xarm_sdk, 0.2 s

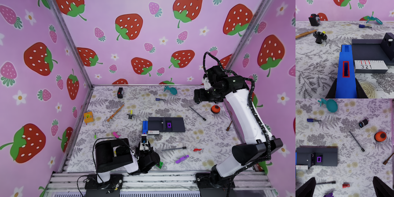R 349 -245 308, 45 1 -89, 0 -100 -1, 92. L 227 85 52, 97 0 -25, 0 -100 -1, 24. Camera -123 66 883, 64 0 -77, -1 -100 0
right.set_servo_cartesian([349.0, -244.5, 307.8, -179.6, -26.5, -0.1])
right.set_gripper_position(850)
left.set_servo_cartesian([226.6, 85.1, 51.7, -178.1, -75.8, -1.9])
left.set_gripper_position(221)

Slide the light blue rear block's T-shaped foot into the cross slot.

right.set_servo_cartesian([348.9, -244.6, 307.6, -179.7, -26.4, -0.1])
left.set_servo_cartesian([234.7, 81.2, 54.2, -181.6, -75.6, 0.5])
left.set_gripper_position(0)
